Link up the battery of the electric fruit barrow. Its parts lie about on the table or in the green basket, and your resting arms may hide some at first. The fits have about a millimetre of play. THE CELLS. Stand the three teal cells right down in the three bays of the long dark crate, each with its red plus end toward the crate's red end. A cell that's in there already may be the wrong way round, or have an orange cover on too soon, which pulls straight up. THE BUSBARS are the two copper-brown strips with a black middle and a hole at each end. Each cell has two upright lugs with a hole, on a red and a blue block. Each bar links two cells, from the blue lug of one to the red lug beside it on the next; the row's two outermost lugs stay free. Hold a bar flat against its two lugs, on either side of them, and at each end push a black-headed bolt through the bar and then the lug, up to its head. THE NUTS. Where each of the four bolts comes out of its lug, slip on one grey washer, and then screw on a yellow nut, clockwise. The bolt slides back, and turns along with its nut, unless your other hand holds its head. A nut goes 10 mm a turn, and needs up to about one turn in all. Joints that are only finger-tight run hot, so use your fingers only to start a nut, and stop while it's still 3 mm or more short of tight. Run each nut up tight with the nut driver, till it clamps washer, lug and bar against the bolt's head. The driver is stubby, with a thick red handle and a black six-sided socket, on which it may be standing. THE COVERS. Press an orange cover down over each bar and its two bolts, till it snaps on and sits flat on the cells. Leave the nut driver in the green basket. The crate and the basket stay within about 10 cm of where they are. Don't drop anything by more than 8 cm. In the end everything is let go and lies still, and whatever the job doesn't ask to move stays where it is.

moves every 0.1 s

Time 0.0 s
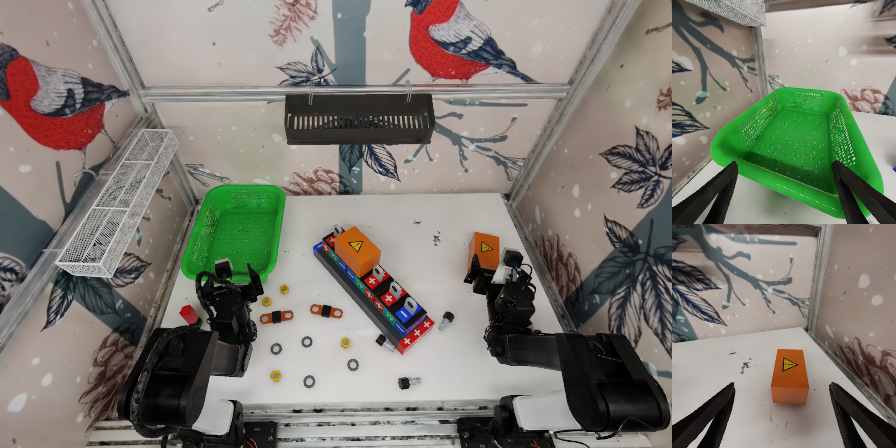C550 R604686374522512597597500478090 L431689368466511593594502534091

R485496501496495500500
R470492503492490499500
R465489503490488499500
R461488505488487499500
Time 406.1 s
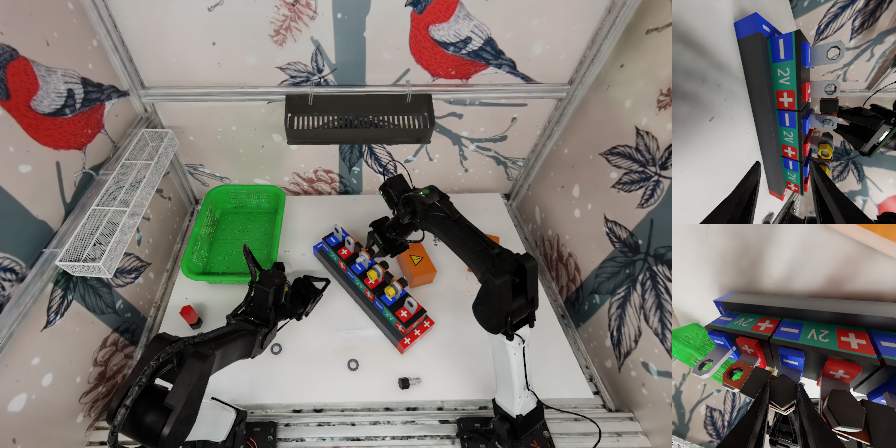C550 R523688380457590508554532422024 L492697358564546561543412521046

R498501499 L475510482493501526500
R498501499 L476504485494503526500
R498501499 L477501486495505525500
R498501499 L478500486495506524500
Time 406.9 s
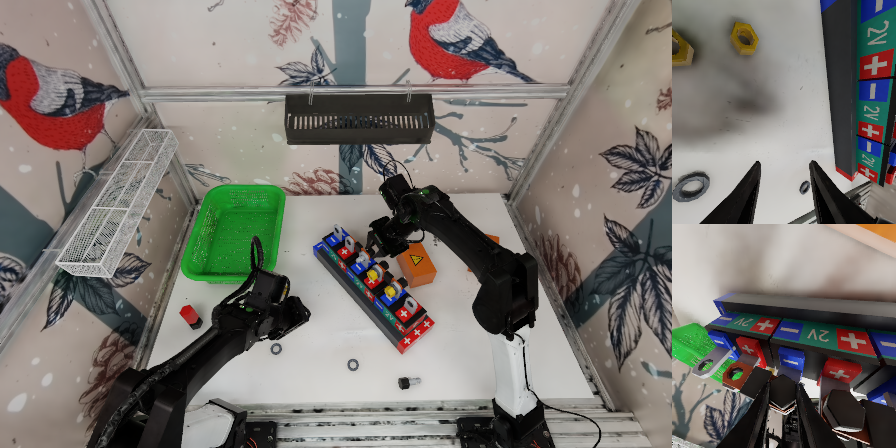C550 R523688380457590508554532422024 L477707342536585537582452530046

R498501499 L481498487494513521500
R498501499 L481499488493513520500
R498501499 L481500489492514520500
R498501499 L481502488491515519500
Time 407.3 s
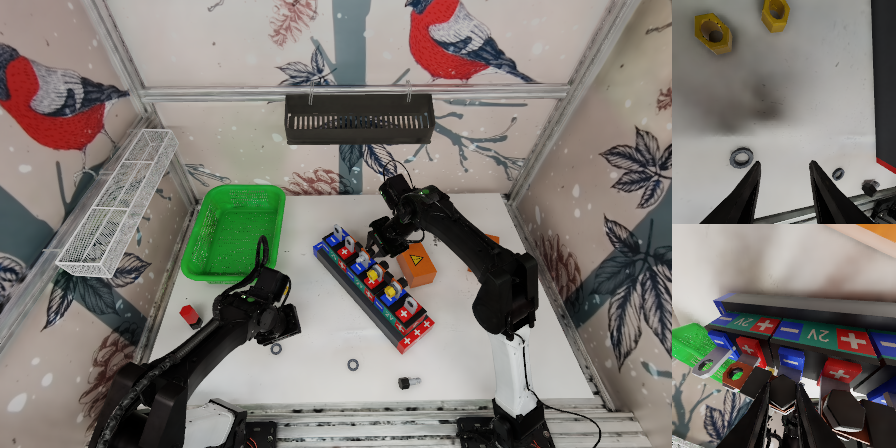C550 R523688380457590508554532422024 L471710335523594524593471524046

R498501499 L482501490492515517500
R498501499 L485500492493514514500
R498501499 L488498496495512512500
R498501499 L494495504499508507500
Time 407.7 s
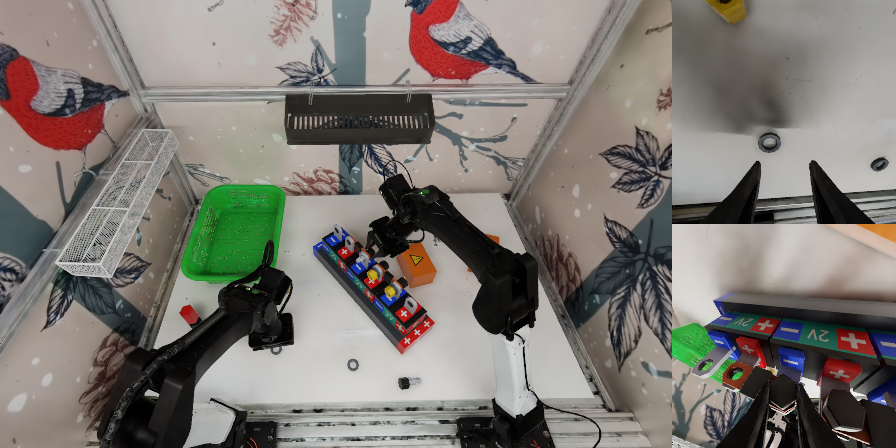C550 R523688380457590508554532422024 L465713328509599506599490512046

R498501499 L497494507501507505500
R498501499 L498494508502506504500
R498501499 L499494508501506504500
R498501499 L499495509501505504500
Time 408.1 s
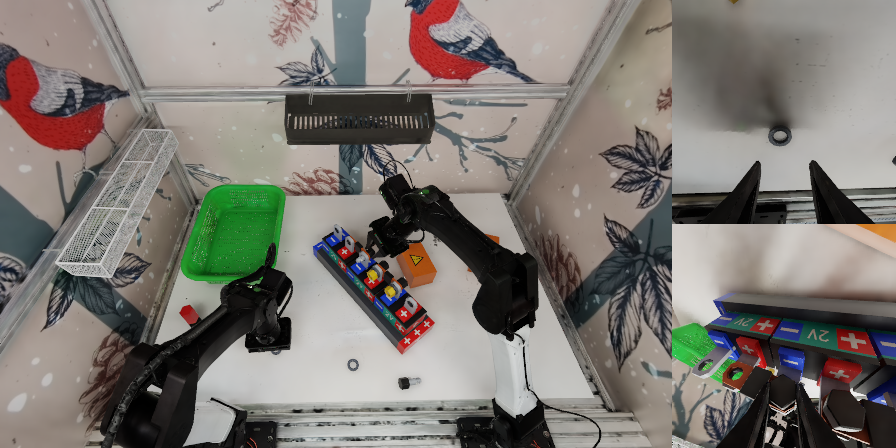C550 R523688380457590508554532422024 L462713325503600501600497506046

R498501499 L499495509501505504500
R498501499 L499495509501505503500
R498501499 L500495510502504502500
R498501499 L502494513504503501500
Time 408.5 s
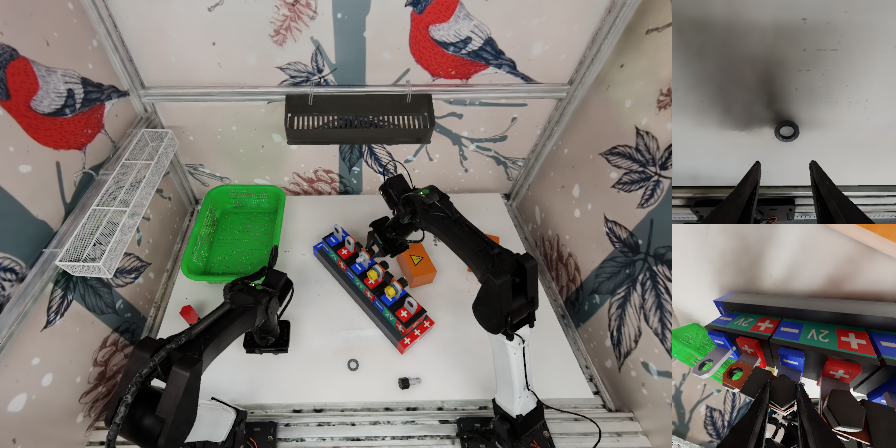C550 R523688380457590508554532422024 L461714323499600496600501501046

R498501499 L504494514505501500500
R498501499 L505493516505500500500
R498501499 L506493516505500499500
R498501499 L506493516506500499500
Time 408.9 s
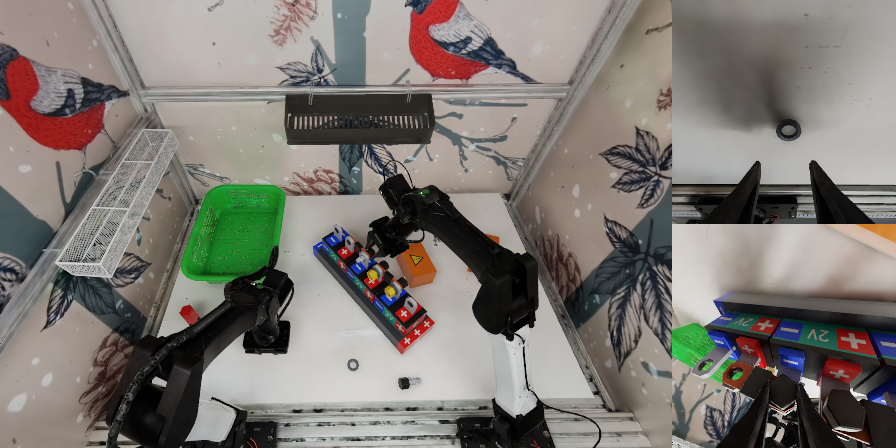C550 R523688380457590508554532422024 L460714323498600495600502501046

R498501499 L506494516506500499500
R498501499 L505495514505500499500
R498501499 L504497511504499499500
R498501499 L502499507503499499500
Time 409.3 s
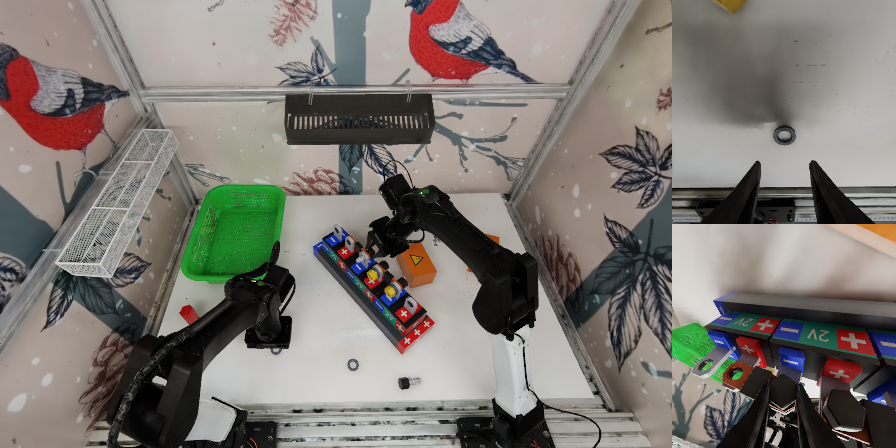C550 R523688380457590508554532422024 L462712326499600499600501500046

R498501499 L501500504
R498501499
R498501499
R498501499
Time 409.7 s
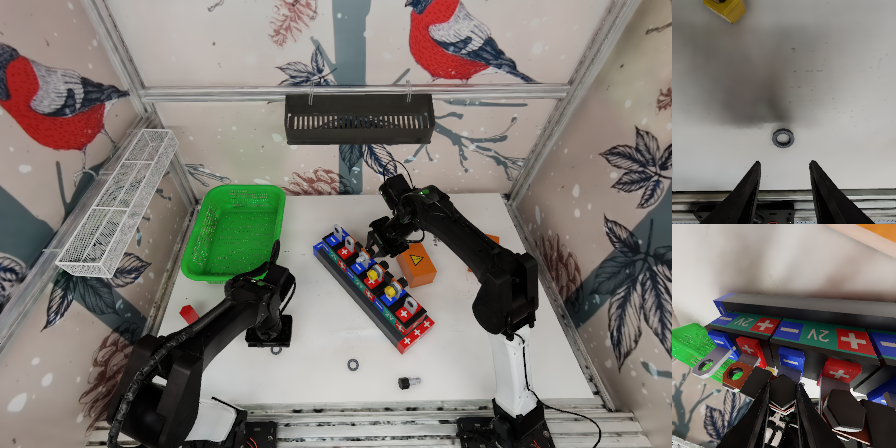C550 R523688380457590508554532422024 L462712327499600500600501500046

R498501499
R498501499
R498501499 L498508500500497500500
R498501499 L498514502500496500500
R498501499 L497517501500495500500
R498501499 L497519498499497500500
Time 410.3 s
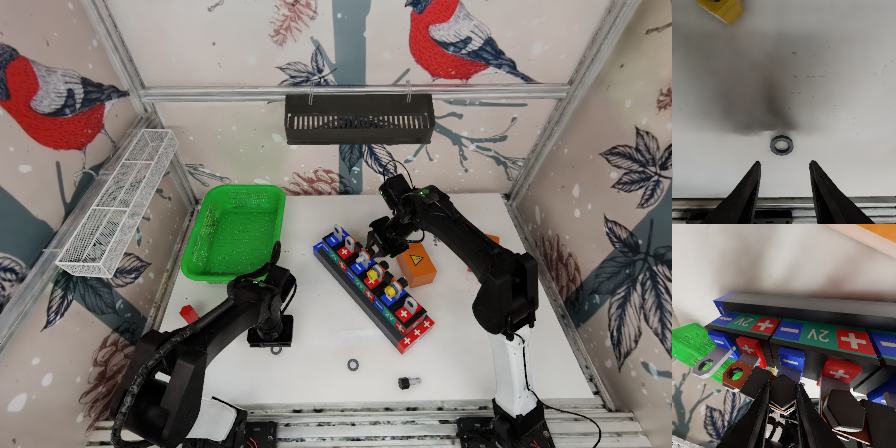C550 R523688380457590508554532422024 L462715328500600501600500502046

R498501499 L497516498
R498501499 L497515499
R498501499 L498514498
R498501499 L498514497
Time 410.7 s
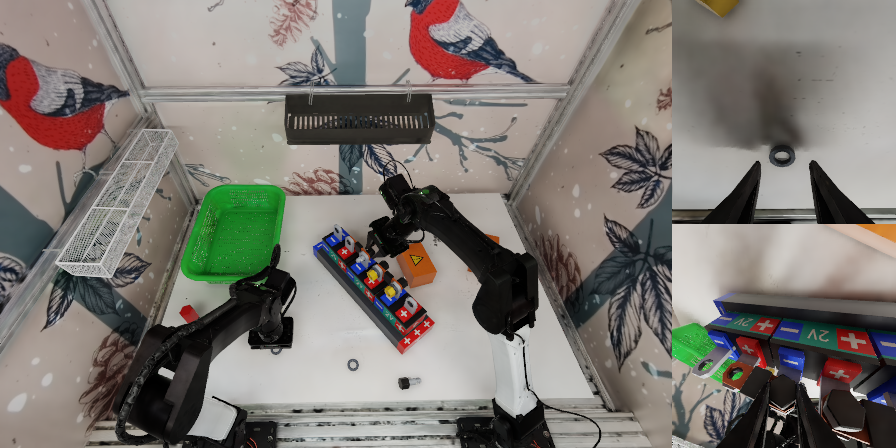C550 R523688380457590508554532422024 L462718329500600502600500503046

R498501499 L498514497
R498501499 L498512496
R498501499 L498509496
R498501499 L497506496
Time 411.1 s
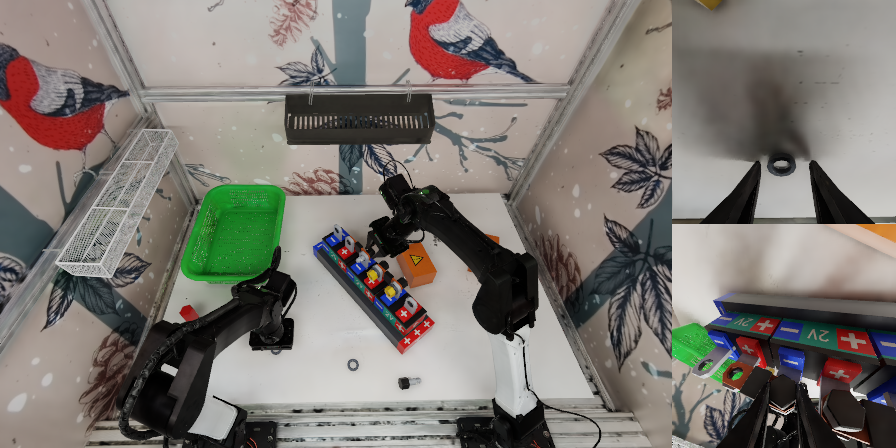C550 R523688380457590508554532422024 L462721329500600502600500503046

R498501499 L497505496
R498501499 L497505495
R498501499 L497505495
R498501499 L498503496
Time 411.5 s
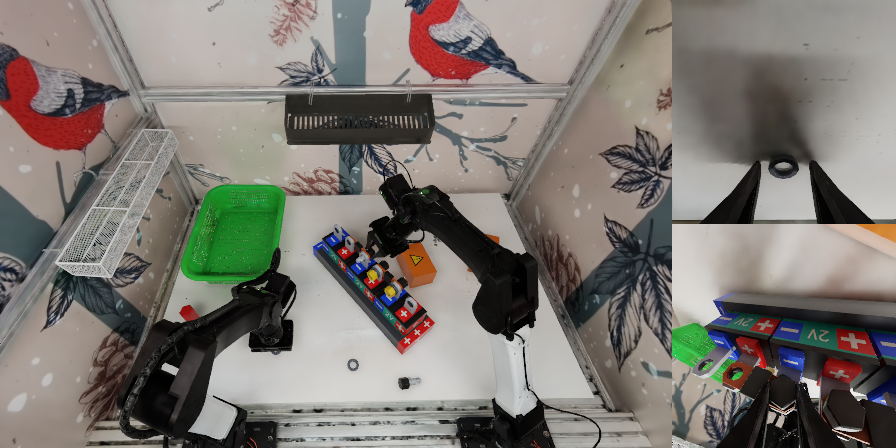C550 R523688380457590508554532422024 L462722328500600501600500504046

R498501499 L499501498
R498501499
R498501499
R498501499 L500500500500500500460
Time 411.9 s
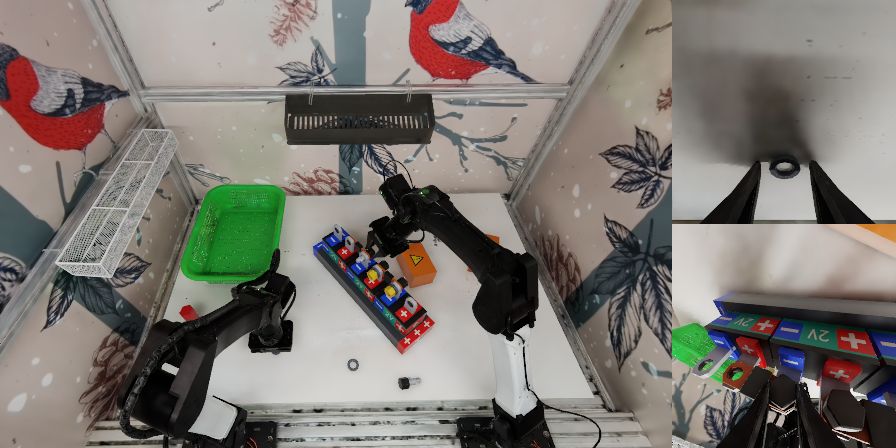C550 R523688380457590508554532422024 L461722328500600501600500504038

R498501499 L500500500500500500460
R498501499 L500500500500500500472
R498501499 L500500500500500500472
R498501499 L500500500500500500472
R498501499
R498501499
R498501499
R498501499
R498501499
R498501499
R498501499
R498501499
R498501499 L502485500501500499490
R498501499 L505471501502500497490
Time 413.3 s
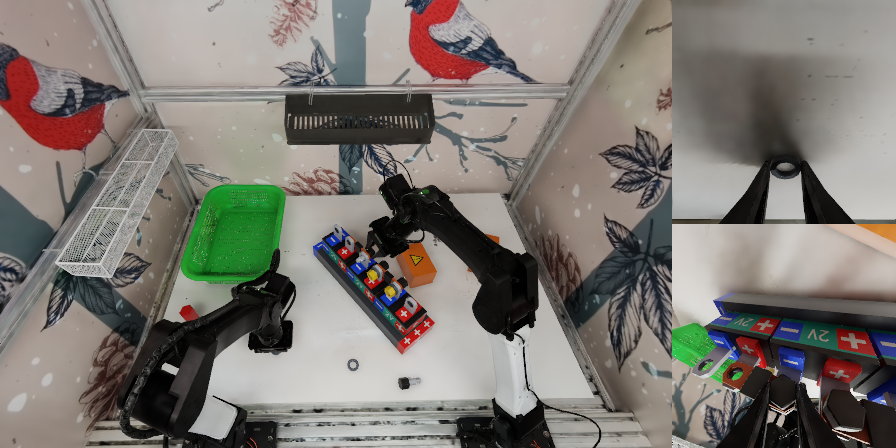C550 R523688380457590508554532422024 L461721327499600500600501504029

R498501499 L514465509509501492490
R498501499 L523464519516502487490
R498501499 L529471522519502483490
R498501499 L532477524520502481490
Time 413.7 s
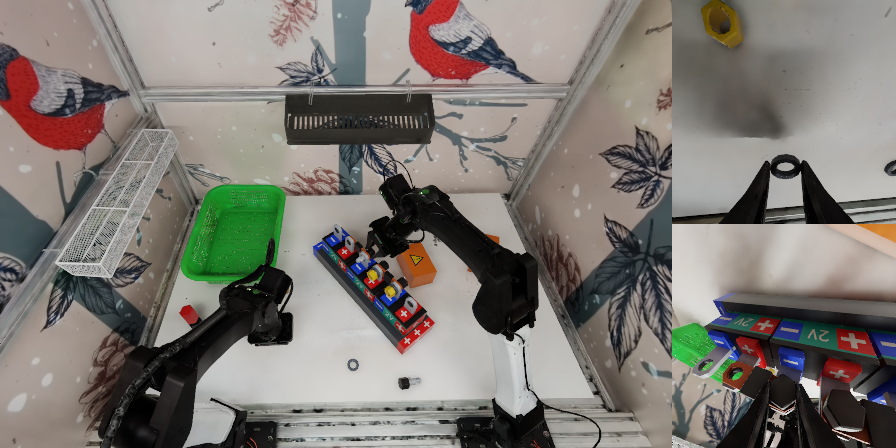C550 R523688380457590508554532422024 L465713332509599514600491504029

R498501499 L535480526521503480490
R498501499 L536480527522504480490
R498501499 L537477530524505479490
R498501499 L538474532525506478490
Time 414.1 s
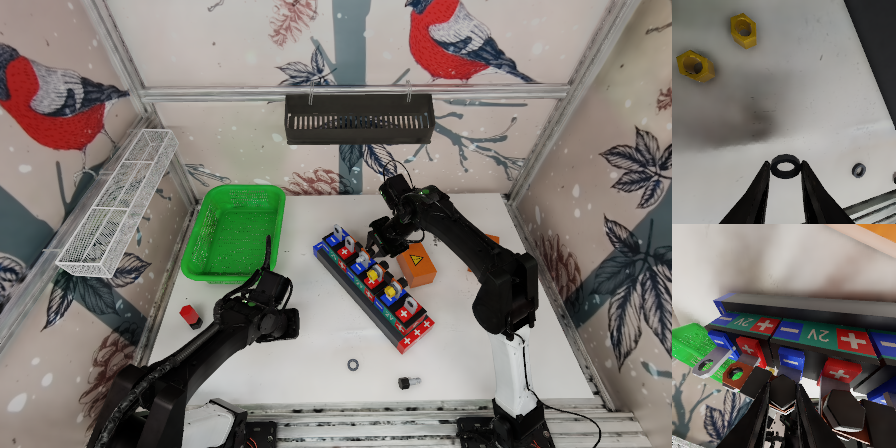C550 R523688380457590508554532422024 L472710337524592530597475498029

R498501499 L539472532526506478490
R498501499 L540469533527507477490
R498501499 L541467534528508477490
R498501499 L541464535529508477490
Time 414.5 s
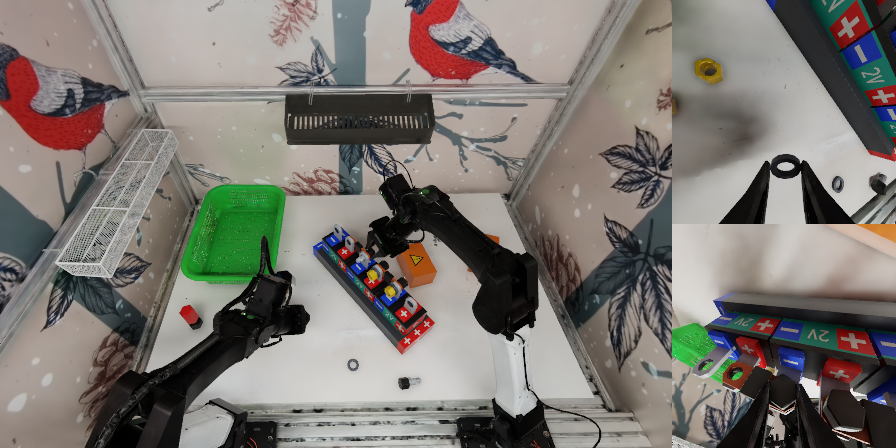C550 R523688380457590508554532422024 L480708344540579546591460489029

R498501499 L541461535530509477490
R498501499 L542460534530509477490
R498501499 L541461533530510478490
R498501499 L541458532531511478490
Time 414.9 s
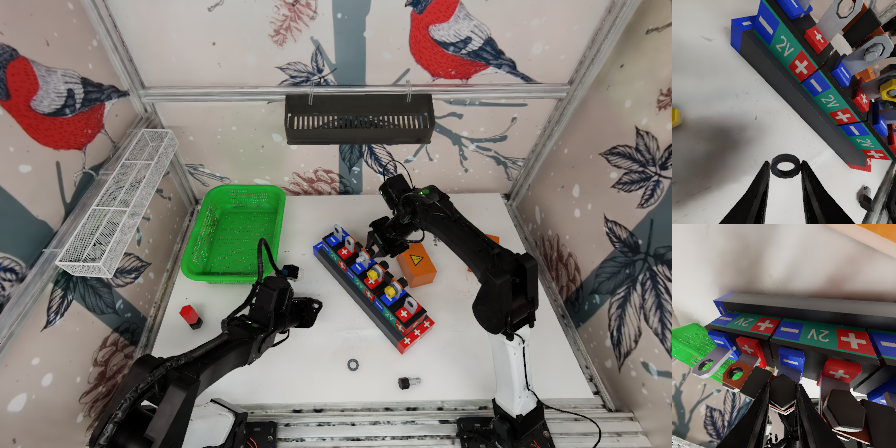C550 R523688380457590508554532422024 L488705352555561558583450474029

R498501499 L540455531532511478490
R498501499 L540451530533512477490
R498501499 L540449528534512478490
R498501499 L539447526535513478490
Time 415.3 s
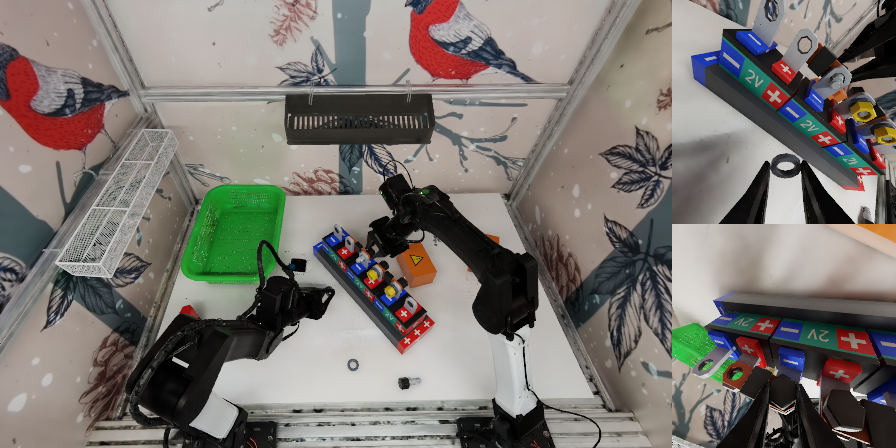C550 R523688380457590508554532422024 L497702360567539563572444458029

R498501499 L531450518529510482490
R498501499 L529448516529510483490
R498501499 L528445516529510484490
R498501499 L526451515527509486490
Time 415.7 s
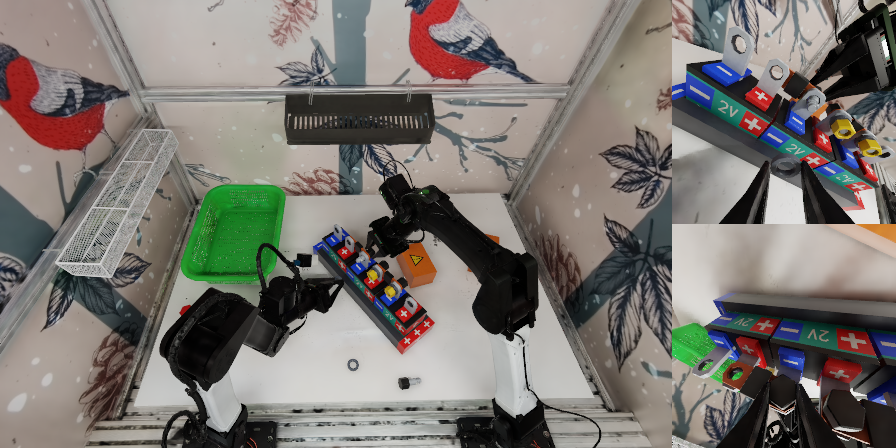C550 R523688380457590508554532422024 L503698366574520564563445445029

R498501499 L522459511521507489490
R498501499 L520462508517505491490
R498501499 L516467505513505493490
R498501499 L515473504511504495490
